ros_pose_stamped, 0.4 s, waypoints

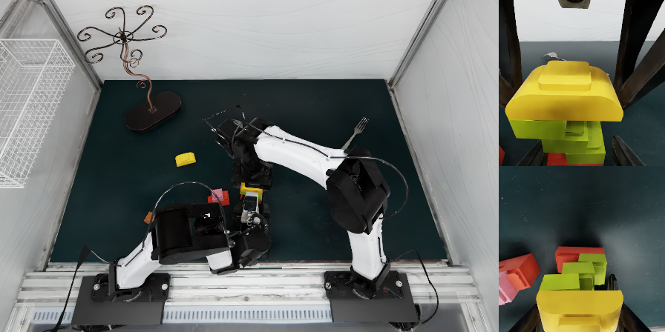R 257 -16 99, 1 2 -100, -12 -99 -2, 63. L 241 -23 43, 98 -12 -14, -12 -99 2, 58. Camera -115 -15 861, 50 1 -87, -1 -100 -1
right_pose: {position: {x: 0.2573, y: -0.0163, z: 0.0987}, orientation: {x: -0.998, y: 0.060, z: -0.002, w: 0.011}}
right_gripper: {position: 0.0629}
left_pose: {position: {x: 0.2412, y: -0.0228, z: 0.0427}, orientation: {x: 0.753, y: -0.041, z: 0.655, w: 0.047}}
left_gripper: {position: 0.0579}

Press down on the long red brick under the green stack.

right_pose: {position: {x: 0.2566, y: -0.0179, z: 0.0937}, orientation: {x: -0.998, y: 0.059, z: 0.000, w: 0.007}}
right_gripper: {position: 0.0225}
left_pose: {position: {x: 0.2412, y: -0.0229, z: 0.0428}, orientation: {x: 0.753, y: -0.041, z: 0.655, w: 0.047}}
left_gripper: {position: 0.0574}
